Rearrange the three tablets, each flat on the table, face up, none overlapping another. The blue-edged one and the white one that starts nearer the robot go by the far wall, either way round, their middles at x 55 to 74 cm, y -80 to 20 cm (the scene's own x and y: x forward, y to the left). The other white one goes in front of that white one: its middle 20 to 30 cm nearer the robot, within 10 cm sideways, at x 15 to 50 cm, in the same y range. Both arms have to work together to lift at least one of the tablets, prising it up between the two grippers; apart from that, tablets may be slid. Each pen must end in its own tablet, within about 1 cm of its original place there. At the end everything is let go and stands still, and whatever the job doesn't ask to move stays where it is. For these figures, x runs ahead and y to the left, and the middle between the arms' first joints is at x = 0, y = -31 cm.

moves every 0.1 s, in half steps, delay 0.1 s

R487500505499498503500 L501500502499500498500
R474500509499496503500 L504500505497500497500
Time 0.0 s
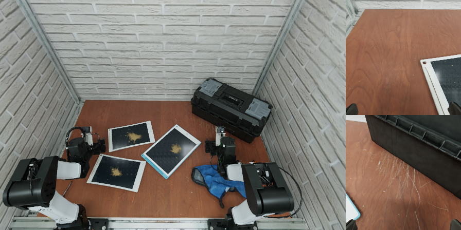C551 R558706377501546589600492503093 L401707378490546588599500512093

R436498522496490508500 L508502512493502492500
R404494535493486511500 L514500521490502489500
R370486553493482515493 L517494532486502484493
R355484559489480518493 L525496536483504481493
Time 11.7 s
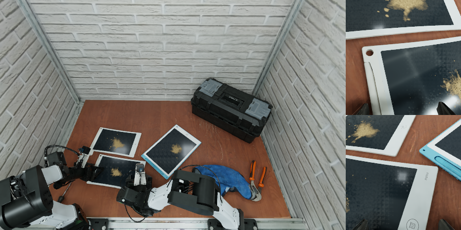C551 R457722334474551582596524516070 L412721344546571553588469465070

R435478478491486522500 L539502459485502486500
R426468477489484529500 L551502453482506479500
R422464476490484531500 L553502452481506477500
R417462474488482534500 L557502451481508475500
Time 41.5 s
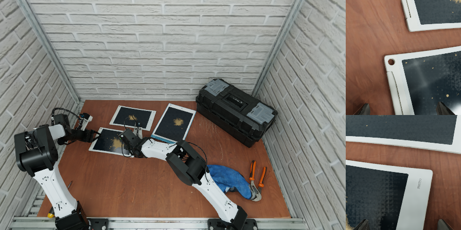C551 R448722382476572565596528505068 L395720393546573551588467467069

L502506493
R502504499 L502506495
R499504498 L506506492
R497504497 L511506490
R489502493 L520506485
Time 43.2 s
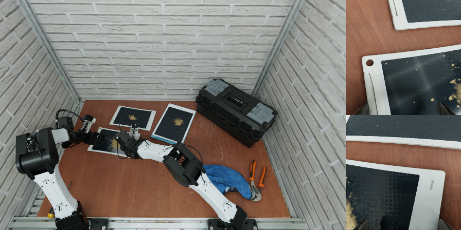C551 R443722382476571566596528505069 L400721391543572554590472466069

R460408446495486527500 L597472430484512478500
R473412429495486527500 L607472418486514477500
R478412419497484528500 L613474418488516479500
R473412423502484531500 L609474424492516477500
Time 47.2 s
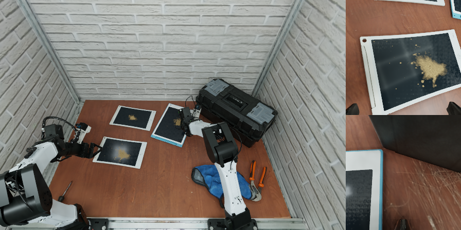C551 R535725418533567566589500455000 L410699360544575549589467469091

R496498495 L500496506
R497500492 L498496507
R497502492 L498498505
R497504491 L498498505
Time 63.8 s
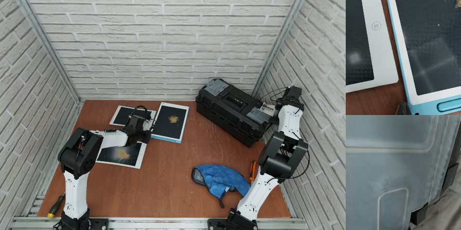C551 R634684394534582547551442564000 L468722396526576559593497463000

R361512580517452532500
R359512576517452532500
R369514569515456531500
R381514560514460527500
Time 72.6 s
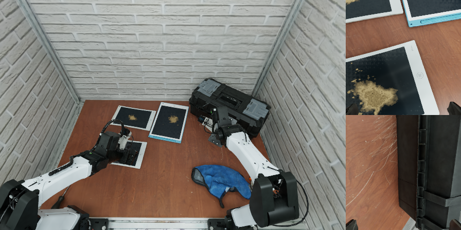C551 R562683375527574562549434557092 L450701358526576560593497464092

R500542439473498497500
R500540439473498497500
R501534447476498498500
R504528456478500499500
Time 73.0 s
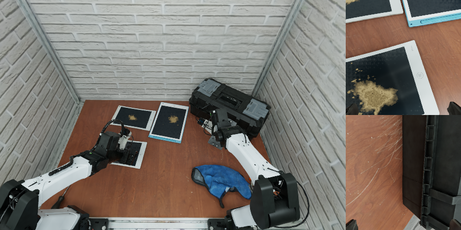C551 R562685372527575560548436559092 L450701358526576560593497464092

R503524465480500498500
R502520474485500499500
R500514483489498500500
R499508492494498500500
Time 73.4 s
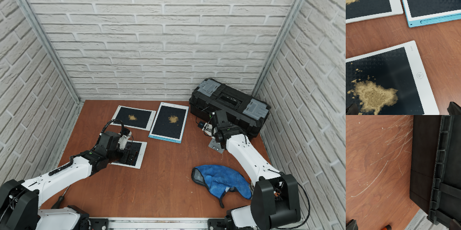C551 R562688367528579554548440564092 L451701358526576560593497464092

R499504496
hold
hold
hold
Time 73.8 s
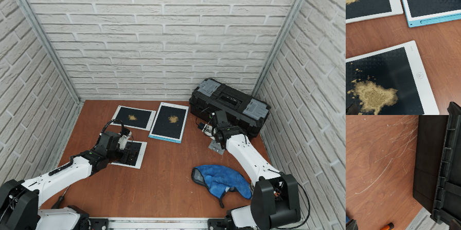C551 R562688366528580553548441565092 L451701358526576560593497464092

hold
hold
hold
hold
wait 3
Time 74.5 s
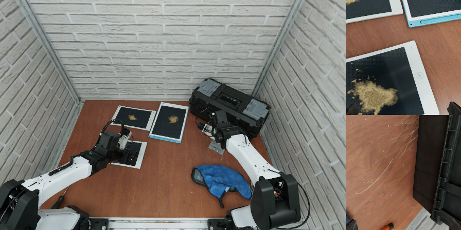C551 R562688366527580553547441565092 L451701358526576560593497464092

hold
hold
hold
hold
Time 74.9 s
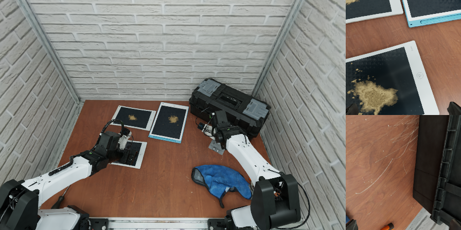C551 R562688366527580553547441565092 L451701358526576560593497464092

hold
hold
hold
hold
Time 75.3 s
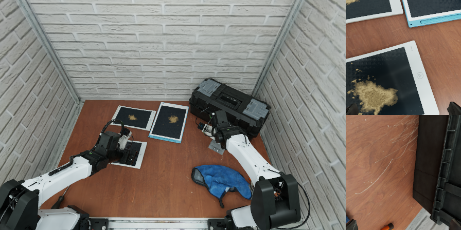C551 R562688367527580553547441565092 L451701358526576560593497464092

done
